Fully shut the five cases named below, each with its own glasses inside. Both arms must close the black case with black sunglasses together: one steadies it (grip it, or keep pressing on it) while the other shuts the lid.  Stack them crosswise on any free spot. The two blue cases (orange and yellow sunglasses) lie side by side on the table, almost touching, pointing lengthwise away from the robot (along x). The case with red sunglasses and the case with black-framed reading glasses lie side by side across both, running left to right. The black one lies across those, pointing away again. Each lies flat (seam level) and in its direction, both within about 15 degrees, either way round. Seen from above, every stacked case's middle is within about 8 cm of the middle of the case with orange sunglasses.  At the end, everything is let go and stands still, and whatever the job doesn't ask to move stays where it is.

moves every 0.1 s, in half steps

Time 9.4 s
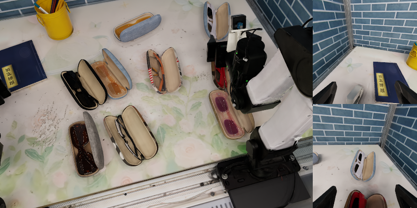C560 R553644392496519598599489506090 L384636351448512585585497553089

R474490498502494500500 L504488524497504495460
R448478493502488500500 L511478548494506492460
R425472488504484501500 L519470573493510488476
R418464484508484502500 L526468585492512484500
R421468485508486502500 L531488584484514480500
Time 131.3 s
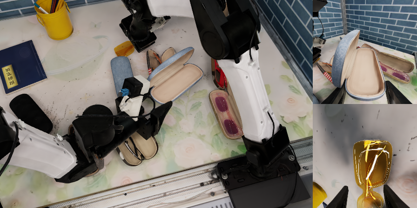C560 R481668408471590533556544430053 L505637336570513570571490430058

R500510500
R500508500
R500504498
hold
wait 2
R502502499500500500495
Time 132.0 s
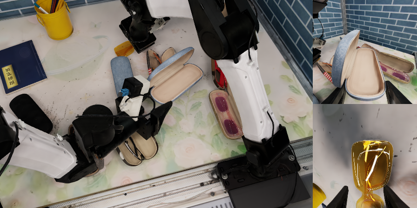C560 R481669408471590533556544430052 L505637336570513570571490430058

R500502498500500500495
R500502498500500500494
R503502497498500500494
R503502497498500500494
R503502497498500500494
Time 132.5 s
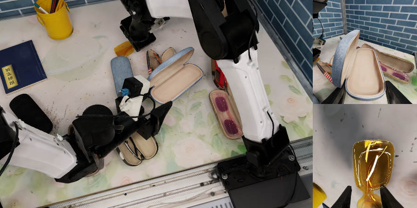C560 R481669408471590534556544430041 L505637336570513570571490430058

R503502497498500500494
R503502497498500500494
R502502499498500500494
R500500498500500500494
R500500498500500500494
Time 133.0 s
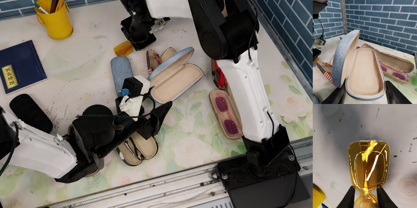C560 R481670408471590533556544430031 L505637336570513570571490430058

R500500498500500500494
R500498500500500500494
R500496502500500500494
R500498502500500500495
R500498502500500500507
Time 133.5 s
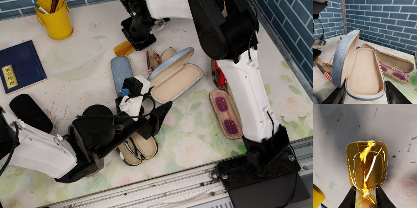C560 R481670408472590533556544430028 L505637336570513570571490430058

hold
hold
hold
hold
hold
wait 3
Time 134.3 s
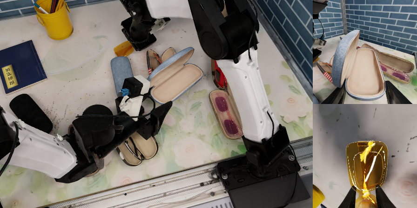C560 R481670407472590533556543430028 L505637336570513570571490430058

R498498501
R497498503
R497498503
R497498503
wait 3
R500492502
R497484503
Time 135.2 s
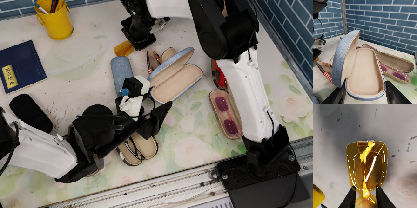C560 R481669408472590533556543430028 L505637336570513570571490430058

R497470503
R497460503
R500458500
R502456499
R513428483
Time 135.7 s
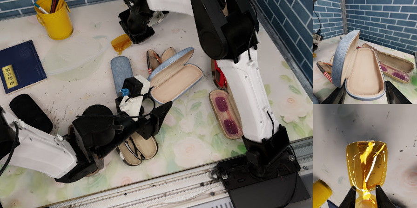C560 R480663409471590533556544430028 L505637336570513570571490430058

R520400470496498499500
R530372456
R531344450
R535334443501496504500
R539344435499496504500
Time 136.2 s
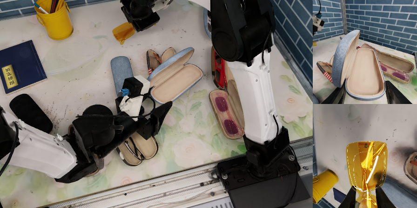C560 R484644403472590532556543429028 L505637336570513570571490430058

R546366423496494501500
R553382412492494500500
R558394401490492500500
R559398395492492500500
R559412397492490500500
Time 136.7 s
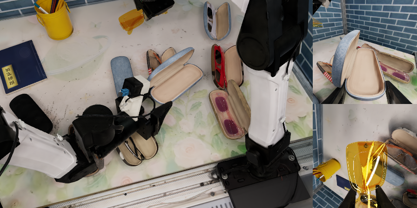C560 R493622391471591530557541429028 L505637336570513570571490430058

R557430397492490500500
R552454406490490498500
R552474406488490497500
R553480404488490497500
R550482405490490498500
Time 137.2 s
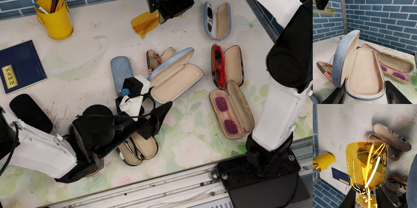C560 R502614376471592525558538428028 L505637336570513570571490430058

R550480405492490500500
R551486403494490500500
R550494407492490500500
R550502405492490500500
R548510407492490500500
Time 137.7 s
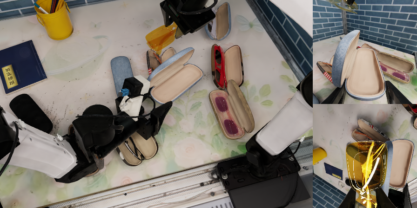C560 R511612361470593522560536429028 L505637336570513570571490430058

R545516410492490500500
R539524419494490500500
R532532430493492502500
R523542442494494500500
R513542458497494503500
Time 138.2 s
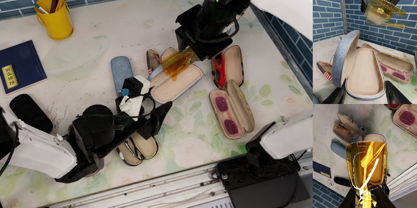C560 R518618348472594517564531430028 L505637336570513570571490430058

R504536468499496504500
R501522480500498506500
R498516485500498506500
R497516489500500506500
R499522487
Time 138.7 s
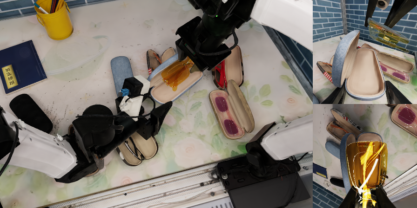C560 R518623346471594516564531430028 L505637336570513570571490430058

R499522485
R499518485
R498516485
R499516487
R499512487
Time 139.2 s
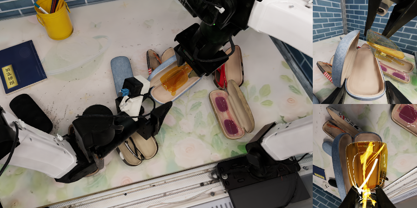C560 R518626346471594516564531430028 L505637336570513570571490430058

R501506488
R501502488
R503502488
R503502486
R503502486
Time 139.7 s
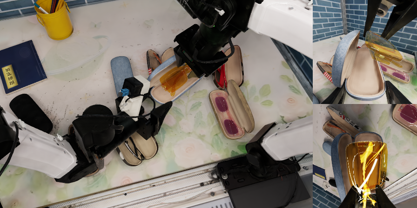C560 R518627346470594516564532430028 L505637336570513570571490430058

R503502488
R502500492
R501502496
hold
hold
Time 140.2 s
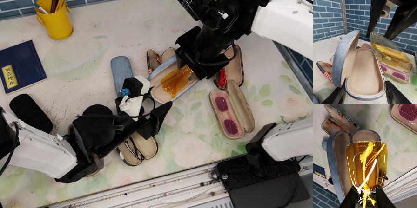C560 R518627344469594516564533430028 L505637336570513570571490430058

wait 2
R498508501
R493514502502500500500
R488526505503500503500
R483530510505500505500
R482530514507502506500
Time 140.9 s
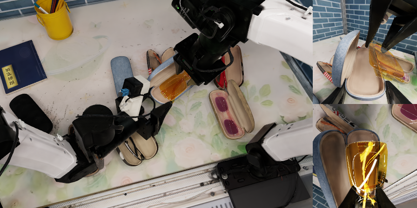C560 R517632344469594515564532430028 L505637336570513570571490430058

R480522516507502506500
R482516516507502506500
R486508515507502506500
R486510513505502505500 L500496498
R486510513505502503500 L500490498
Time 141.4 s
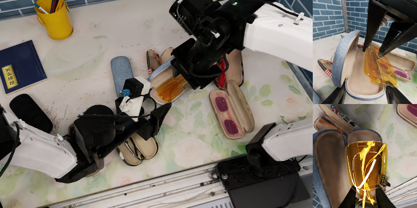C560 R516636345468593516563534430028 L505639337569515570572490431058

R486512513 L502488499
R484514515 L502486499
R484514515 L502484499503502495490
R484510513 L502480499504502493490
R486508513 L502480499504502493490
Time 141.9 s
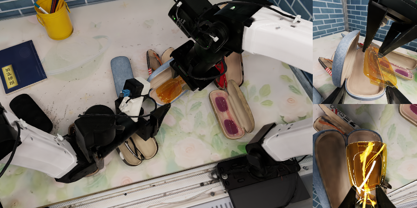C560 R515637345467593517563535431028 L504640337569517571572491432058

R487506511 L505480497504502493490
R487506511 L505480497504502493490
R487506511 L505482497503502495490
R487506509 L505482497503502495490
R489506510 L505484497503502495490
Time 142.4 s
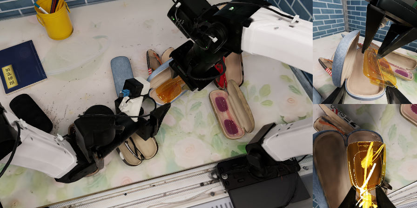C560 R515638345468593518563535431028 L504640337569516571572490432058

R489504510 L505484497503502495490
R490502508 L504484499
R492502508 L504486499
R492502508 L504488499
R492502506 L502490499
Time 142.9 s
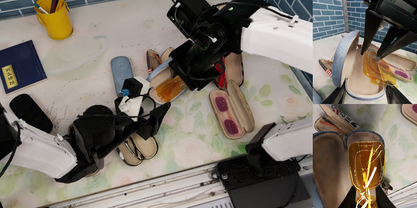C560 R514638346467593518563536431028 L504639337569515571572490432058

R492502506 L502492499
R500488502 L502492499
R507474498 L502492499
R509462496503504503500 L502492499
R509452498505506503500 L502492499
R506458501508508502500
R503472503509510498500 L498508501
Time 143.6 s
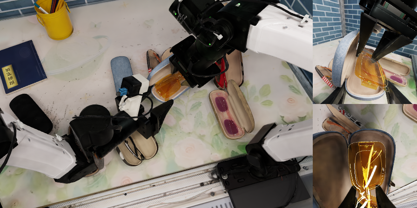C560 R514633346465591521560539431028 L506634336572508569569489429058

R505486503508514494500 L492528506494494509490
R507492506510516494500 L492532508493494511490
R508496508507514496500 L492532508493494511490
R508498510507510496500 L492532508493494511490
R512500509505508497500 L492530506493494511490
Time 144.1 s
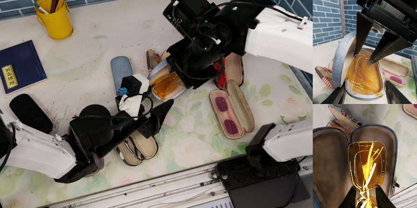C560 R513633346467591526556541428028 L506634336572508569570489429058

R513500505503504495500 L492530506493496511490
R514500503503504495500 L493530504494496509490
R514498503503502495500 L496524501494498507490
R514498503503502495500 L498520500495498505490
R512498501 L498518500497500505490
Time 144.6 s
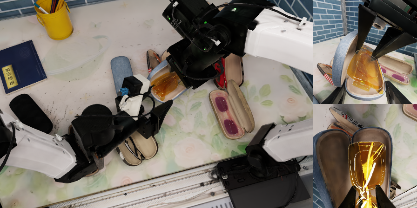C560 R513633346468591528556541428028 L505636336570512570571490430058

R510498500 L498514500
R509498498 L498510500
R507498498 L500506498
R504498499
hold
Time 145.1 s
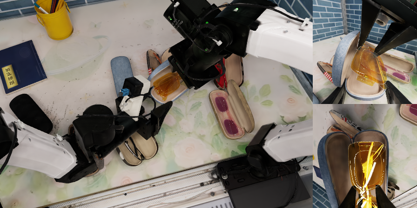C560 R514633346470591528556541428028 L505637336570513570571490431058

hold
hold
hold
R497500505500494500500
R496500509500488500500
R493502511500488502500
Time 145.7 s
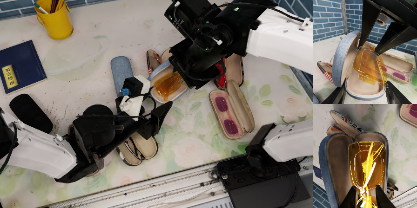C560 R515633347470591528558541429028 L505637336570513570571490431058

R491506512500492502500
R485508509499494504500
R484510506499496504500
R487516503
R489522501496496501500
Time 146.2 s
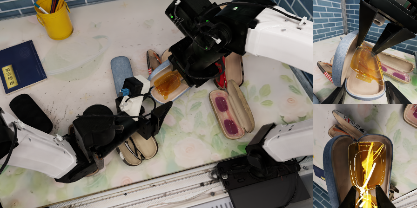C560 R514634348469591528559541431028 L505637336570513570571490431058

R490526500494496500500
R490524500494496500500
R490518500
R492512500
R492510500
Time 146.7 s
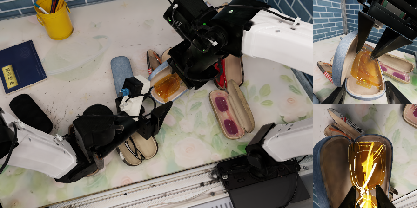C560 R514636348470592527560540431028 L505637336570513570571490431058

R492510500
R492510500
R492510500
R494508499
R496504499
hold
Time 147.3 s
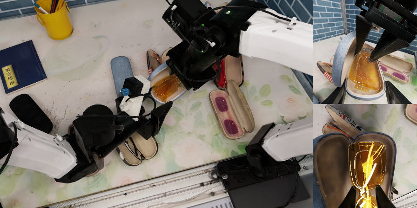C560 R513637348469592525560539431028 L505637336570513570571490430058

hold
hold
R500502500500500500514
R502506499500500500506
R502506499
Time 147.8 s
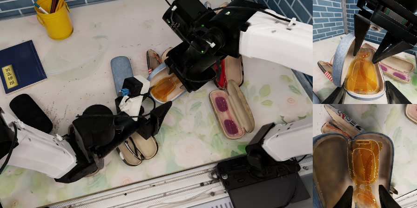C560 R513638347469592524561539431036 L505637336570513570571490431058

hold
hold
hold
R505488497
R508480494
R516456487
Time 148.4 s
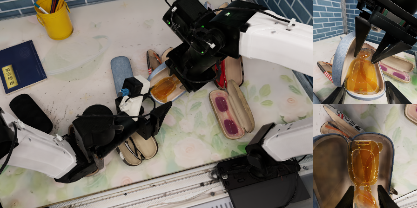C560 R514638347469592524561538430034 L505637336570513570571490431058

R521434483
R524408479
R529400474
R526432478
R523466481
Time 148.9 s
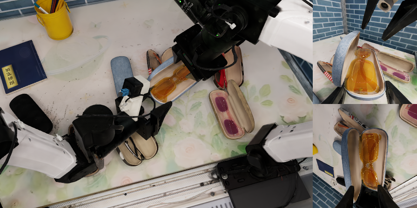C560 R516624345466590526559542431034 L505637336570513570571490431058

R518492486496500493500
R513494491
R507490496
R504490499
R502488500
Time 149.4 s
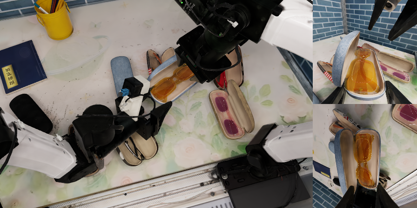C560 R518623343469592524560539430034 L505637336570513570571490431058

R501492502
R501496502
hold
hold
R502504500503502503540
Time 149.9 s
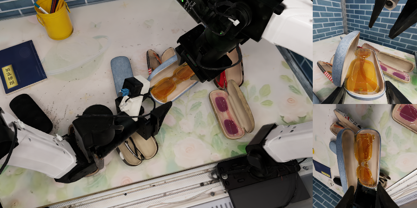C560 R518623343469592524561539431044 L505637336570513570571490431058

R502508499503500505540
R506520493504500509536
R511534488505498514516
R510542484504496516508
R504538484505494520500
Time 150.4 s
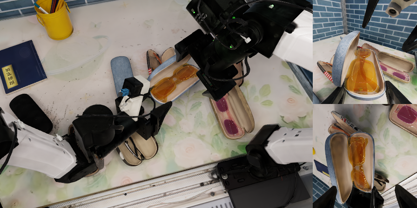C560 R522627341465590527559544432089 L505637336570513570571490431058

R494532490507494522500
R487532495507494522500
R479532503509496521500
R471534507512496519500
R470532513512498519500
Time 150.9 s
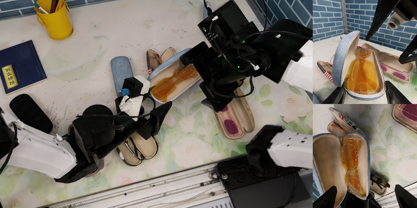C560 R522634340457585532555552435089 L505637336570513570571490431058

R468530515512498519500
R467528517510500517500
R465528516506500516500
R470518511505500514500
R473518510503500511500
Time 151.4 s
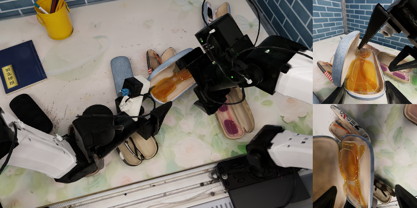C560 R519639343453581536552558438089 L505637336570513570571490431058

R476520506502500509500
R478524505500500506500
R483522502
R487520503
R487522501
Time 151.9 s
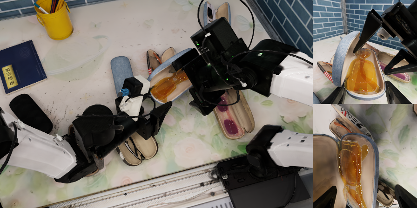C560 R516641344451580536552559438089 L505637336570513570571490431058

R489526501
R490528500
R490522500
R492516500
R492510498
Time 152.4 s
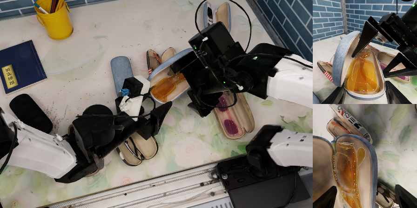C560 R516644344451580536552560438089 L505637336570513570571490431058

R494510499
R495512497
R495512497
R497510497
R496504499
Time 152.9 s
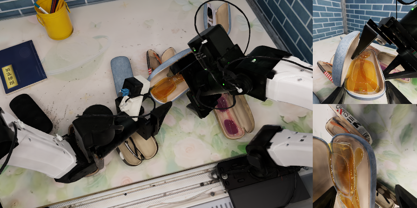C560 R515645344451579536551560438089 L505638336570513570571490431058

hold
hold
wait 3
R502502499
R505504497
R507504496
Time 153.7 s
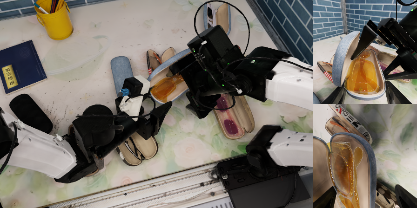C560 R515645344450579536550560438089 L505638336570513570571490431058

R510502494
R513502491
R513502491
R513502491
R510502492
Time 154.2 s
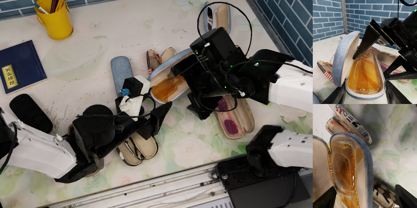C560 R516645343450578537550561438089 L505638336570513570571490431058

R510504494
R507504496
R507504496
R507504496
R508504494
R506504493
R503504495
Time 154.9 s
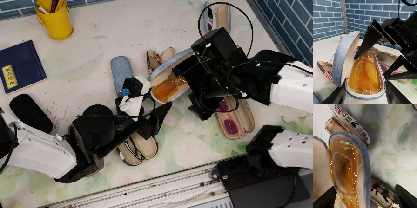C560 R516645343450578537550561438089 L505638336570514570571490430058

R503504497
hold
hold
hold
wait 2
R503488497496500499500
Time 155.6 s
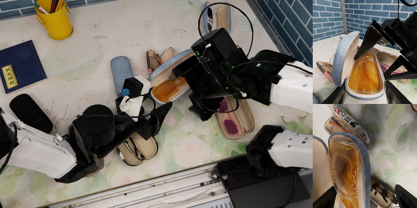C560 R516645343450579536550560438089 L505638336571514570571490430058

R507476496
R516454494492500498500
R523432491493498496500
R525418492491498494500
R525414492490496491500
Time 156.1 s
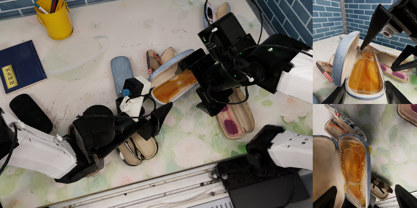C560 R521637341453583531553554435089 L505638336571513570571490430058

R518420500486496488500
R512426509483496485500
R492446525485496486500
R478460538488496489500
R466480547494496492500
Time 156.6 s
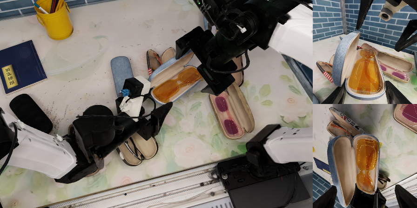C560 R520628345462590520559541431089 L505637336570513570571490430058

R459484556
R458502551503500503500
R459516550505500503500
R471516532497500495500
R483518518487498486500
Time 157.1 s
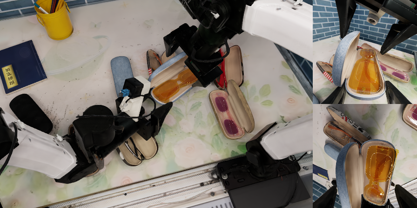C560 R516633351467593514562532429089 L505637336570513570571490430058

R494518507481496479500
R498516501479496476500
R501518496484496480500
R501518496487498484500
R502514499493498488500
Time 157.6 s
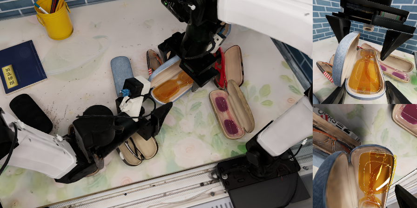C560 R516639350479598499567514427089 L505637336570513570571490430058

R499506504498500491500
R497504505
R497506505
R499510504
R500516502
